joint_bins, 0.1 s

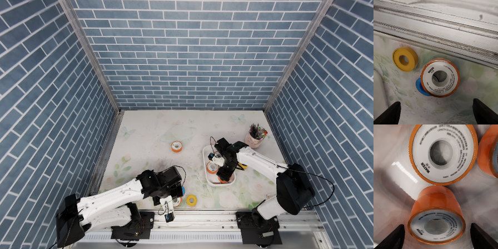R joints 32 89 60 -62 0 -23, 217 -174 67, -2 -2 -100, 81 -58 0, 80. L joints -59 62 44 -57 7 106, 88 115 95, 2 -28 -96, -22 93 -28, 92. Camera -115 50 901, 63 -1 -78, 0 -100 1

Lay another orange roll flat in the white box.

123 120 133 115 128 134 218 128 128 128 128 128 128 254
